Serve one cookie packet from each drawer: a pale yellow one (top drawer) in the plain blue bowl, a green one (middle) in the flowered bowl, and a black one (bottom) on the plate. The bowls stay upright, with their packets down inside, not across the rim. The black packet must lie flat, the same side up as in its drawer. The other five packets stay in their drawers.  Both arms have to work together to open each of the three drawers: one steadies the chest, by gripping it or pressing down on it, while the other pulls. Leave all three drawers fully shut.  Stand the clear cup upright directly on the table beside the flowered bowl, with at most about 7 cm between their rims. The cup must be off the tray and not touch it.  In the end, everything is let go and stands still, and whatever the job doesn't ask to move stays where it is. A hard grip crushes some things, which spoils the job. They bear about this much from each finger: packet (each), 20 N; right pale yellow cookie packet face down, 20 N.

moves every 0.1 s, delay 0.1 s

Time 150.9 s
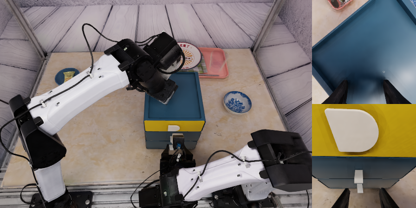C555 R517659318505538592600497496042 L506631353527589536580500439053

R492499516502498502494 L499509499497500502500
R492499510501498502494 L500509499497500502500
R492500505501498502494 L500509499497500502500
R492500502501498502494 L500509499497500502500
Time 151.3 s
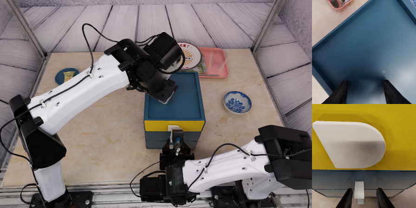C555 R516659322504536593600498497034 L506631353527589536580500439053

R494500501500499502494 L500509499497500502500
R495500501500499502494 L500509499497500502500
R496500501500500502494 L500509499497500502500
R497500501500500502494 L499509499497500502500
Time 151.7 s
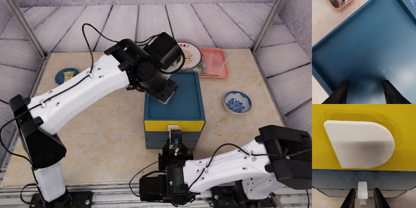C555 R515659323502536593600498498025 L506631353527589536580500439053

R498500501500500501494 L499509499497500502500
R498500501500500500494 L500509499497500502500
R499500500500500500494 L500509498497500502500
R500500500500500500494 L500509499497500502500
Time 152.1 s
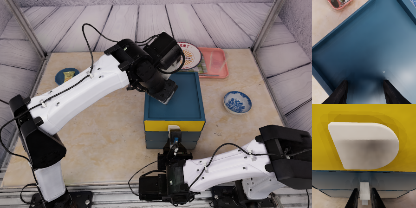C555 R514659323502536593600499498016 L506631353527589536580500439053

R500500500500500500495 L499509499497500502500
R500500500500500500495 L499509499497500502500
R500500500500500500495 L500509499497500502500
R500500500500500500495 L500509499497500502500
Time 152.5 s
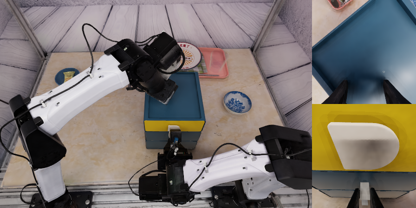C555 R514659323502536593600499498014 L506631353527589536580500439053

R501500486493500500507 L500509499497500502500
R501500472486499500500 L500509499497500502500
R503500460478499500500 L500509499497500502500
R504500453474499500500 L500509499497500502500
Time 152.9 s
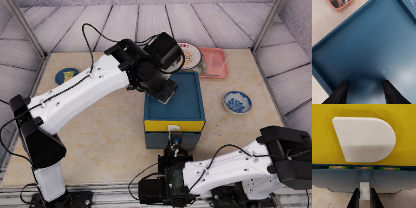C555 R514659319501541591600499500014 L506631353527589536580500439053

R506500451471500500500 L500509499497500502500
R506500451470501500500 L499509499497500502500
R507501453470502500500 L499509498497500502500
R507501454469502499500 L499509498497500502500
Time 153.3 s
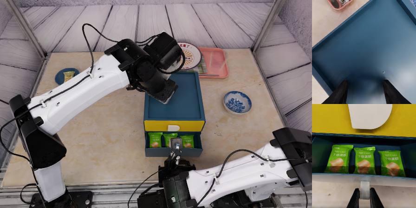C555 R514659306499562578600500502014 L506631353527589536580500439053

R506501450469502499500 L499509498497500502500
R506501446468502499500 L499509498497500502500
R506501457476502498500 L499509498497500502500
R506501458480502498500 L499509498497500502500
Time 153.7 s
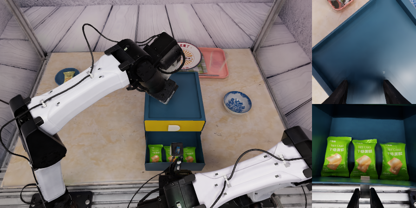C555 R514659294499579561600500502014 L507631353527589536580500439053

R506501456482502498500 L499509498497500502500
R506501456485501498500 L499509498497500502500
R506501460489502498500 L499509498497500502500
R505501472493503498500 L498509497496500502500
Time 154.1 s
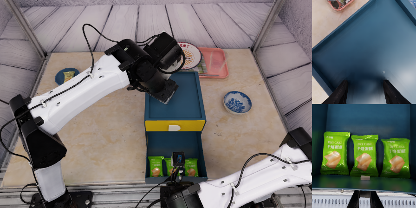C555 R515659284498586551600501503014 L507631353527589536580500439053

R504501481494503497500 L498509497496500502500
R504501488495503497540 L498509497497500502500
R504501491496503497540 L498509497497500502500
R505501492497502497524 L498509497497500502500
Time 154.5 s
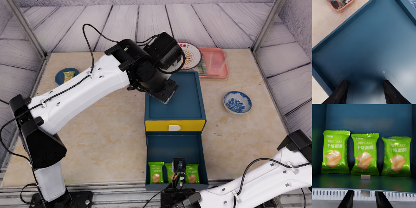C555 R514658280497588548600502502042 L507631353527589536580500439053

R506502493497502496500 L498509497497500502500
R505502494497501496500 L498509497497500502500
R504502497498501497500 L498509497497500502500
R502501498 L498509497497500502500
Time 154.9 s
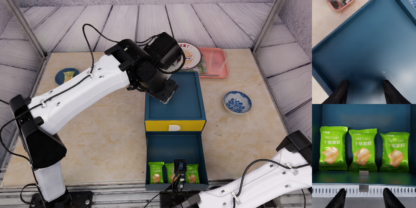C555 R515659278500589546600500500055 L507631353527589536580500439053

L498509497497500502500
R500485497 L498509498497500502500
R499470495498500500500 L498509498497500502500
R499473496 L498509497497500502500
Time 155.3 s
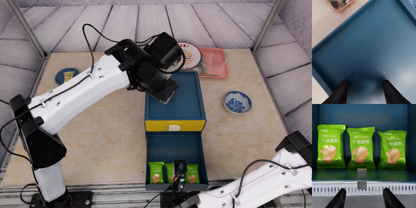C555 R515657277500589545600499500055 L507631353527589536580500439053

R502475506497500499500 L498509497497500502500
R506477516495501497500 L498509497497500502500
R503476527493500498500 L498509497497500502500
R501478532492499500500 L498509497497500502500
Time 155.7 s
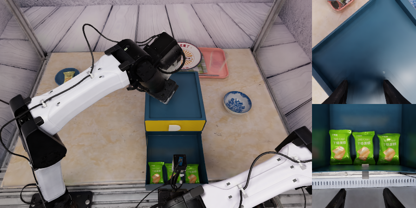C555 R514649278501591541600500497055 L507631353527589536580500439053

R503483530492497500500 L498509497497500502500
R502487524493495500500 L498509498497500502500
R500491514495494500500 L498509498497500502500
R499492511496494501500 L498509497497500502500
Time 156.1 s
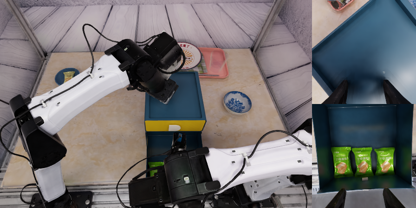C555 R514644288504594534600498494055 L507631353527589536580500439053

R499493511497495502500 L498509497497500502500
R498492513497497503500 L498509497497500502500
R498492512497497503500 L498509497497500502500
R497492510498497504500 L498509497497500502500
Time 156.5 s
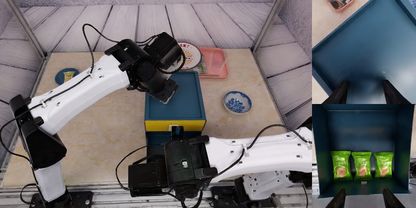C555 R514644292505595531600496496055 L507631353527589536580500439053

R497492510498497504500 L498509497497500502500
R497493510498497504500 L498509498497500502500
R497492510498498504500 L498509498497500502500
R497493506499497504500 L498509498497500502500
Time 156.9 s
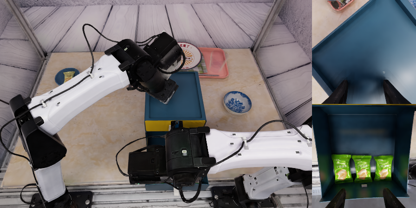C555 R514643294506596528600495496055 L507631353527589536580500439053

R497494504500497504500 L498509497497500502500
R497495502500497504500 L498509497497500502500
R497495502500498504500 L498509497497500502500
R497495502500498504500 L498509497497500502500
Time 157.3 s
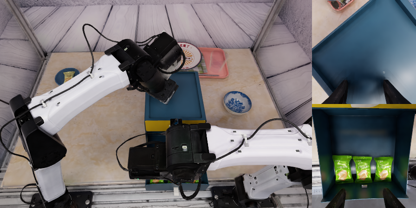C555 R514642295505596528600495497055 L507631353527589536580500439053

R498495502500499504500 L498509497497500502500
R497495502500499504500 L498509497497500502500
R497496502500500504500 L498509497497500502500
R496498501 L498509497497500502500
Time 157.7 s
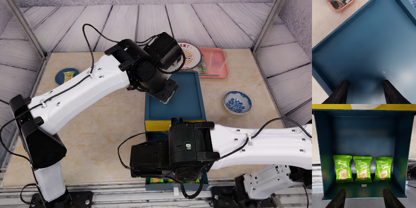C555 R514641295503596527600497498055 L507631353527589536580500439053

R497500501 L498509497497500502500
R498501500 L498509498497500502500
L498509498497500502500
L498509497497500502500
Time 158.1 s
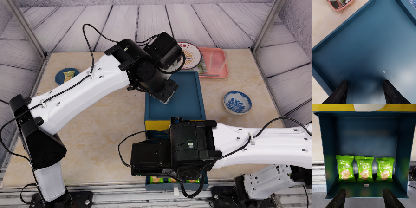C555 R513641296501596527600499498055 L507631353527589536580500439053

L498509497497500502500
L498509497497500502500
L498509497497500502500
R502515505500498499495 L498509497497500502500
R502529509500496499495 L498509497497500502500
R502528508500496499500 L498509498497500502500
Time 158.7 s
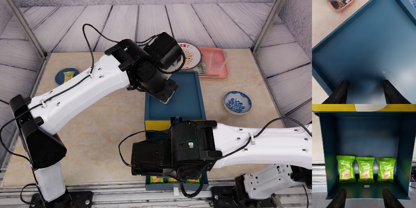C555 R514643296501596527600499498052 L507631353527589536580500439053

R497532506500496500500 L498509497497500502500
R494535505501496502500 L498509497497500502500
R496533504500496501500 L498509497497500502500
R495530503500497502500 L498509497497500502500
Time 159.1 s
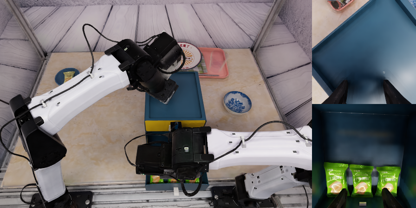C555 R515654298503596527600497501051 L507631353527589536580500439053

R492526502501498503500 L498509498497500502500
R495526501 L498509498497500502500
R496524501 L498509497497500502500
R496516501500499501495 L498509497497500502500
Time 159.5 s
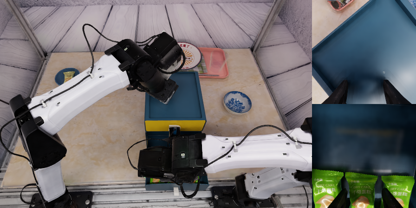C555 R515662299501596527600498502051 L507631353527589536580500439053

R497510501500499501495 L498509497497500502500
R498506500500499500495 L498509497497500502500
R500506500500499499495 L498509497497500502500
R502505500500500498495 L498509497497500502500
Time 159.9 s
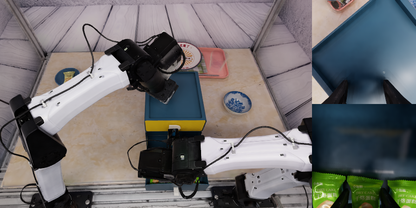C555 R514664299498596527600501503044 L507631353527589536580500439053

R502505500500500498495 L498509497497500502500
R503505500 L498509498497500502500
R502504500 L498509498497500502500
R502504500 L498509497497500502500
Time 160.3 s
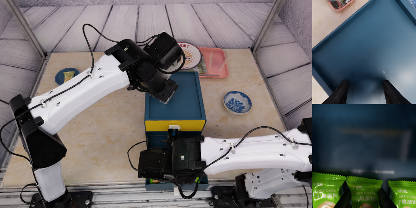C555 R513664299498596527600501503039 L507631353527589536580500439053

R502503500 L498509497497500502500
R502503500 L498509497497500502500
R502502500500500498495 L498509497497500502500
R502500500500500499495 L498509497497500502500
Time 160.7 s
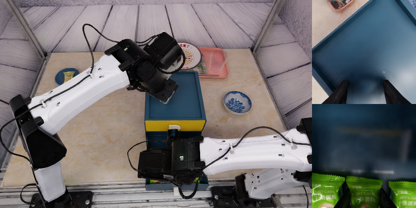C555 R514665299499596527600500503038 L507631353527589536580500439053

R502486500500500499495 L498509497497500502500
R502472500500500499495 L498509498497500502500
R502454500500500499495 L498509498497500502500
R499441500500500500508 L498509497497500502500
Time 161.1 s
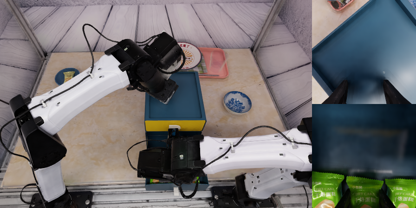C555 R514661299500596527600499503037 L507631353527589536580500439053

R502443500 L498509497497500502500
R507450499 L498509497497500502500
R511469498500500496500 L498509497497500502500
R510483499500500497500 L498509497497500502500
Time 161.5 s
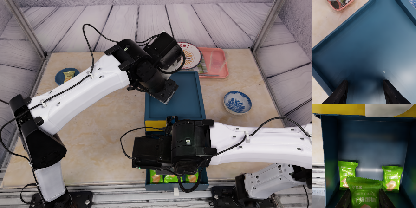C555 R511645299498596527600502503037 L507631353527589536580500439053

R508492499 L498509497497500502500
R504493500 L498509498497500502500
R501493499 L498509497497500502500
R500493500 L498509497497500502500
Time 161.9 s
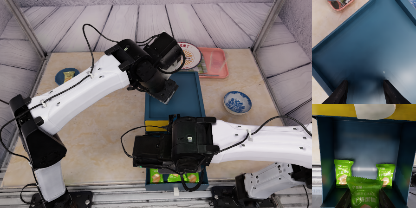C555 R514644299501596527600498503037 L507631353527589536580500439053

R499493500 L498509497497500502500
R499494501 L498509498497500502500
R499496500 L498509498497500502500
R500497500 L498509497497500502500
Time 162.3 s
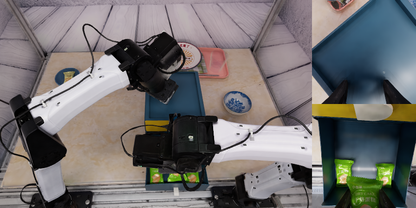C555 R514643299501596527600498503037 L507631353527589536580500439053

R500497500 L498509497497500502500
R500498501 L498509497497500502500
R500498501 L498509497497500502500
L498509497497500502500
L498509497497500502500
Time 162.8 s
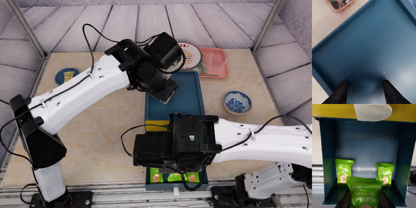C555 R514642299500596527600499503037 L507631353527589536580500439053

L498509497497500502500
L498509497497500502500
L498509498497500502500
R514499504 L498509498497500502500
R529499508500501500500 L498509498497500502500
R529500508 L498509497497500502500
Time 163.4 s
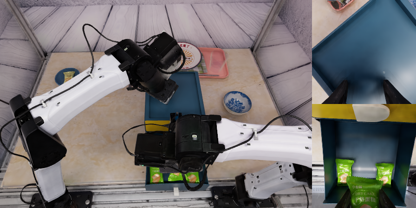C555 R515641299499596527600501502037 L507631353527589536580500439053

R534503510500501497500 L498509497497500502500
R536506510499500496500 L498509497497500502500
R543509513499500495500 L498509497497500502500
R534506509499499496500 L498509497497500502500
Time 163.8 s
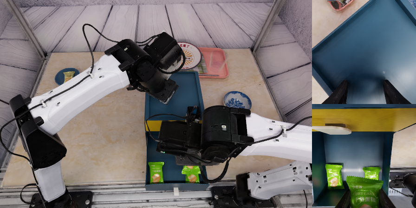C555 R526640304498596528600503498037 L507631353527589536580500439053

R532506510499498496500 L498509497497500502500
R532509513498498495500 L498509497497500502500
R539511517498499495500 L498509497497500502500
R528508511497497496500 L498509497497500502500
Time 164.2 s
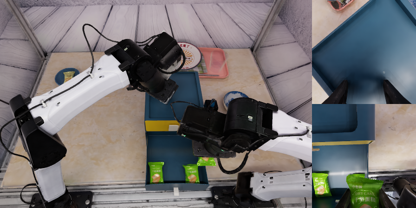C555 R537640309500596530600502493037 L507631353527589536580500439053

R524509513497495497500 L498509498497500502500
R522512517496495497500 L498509498497500502500
R527514524496497498500 L498509497497500502500
R516511517497494500500 L498509497497500502500
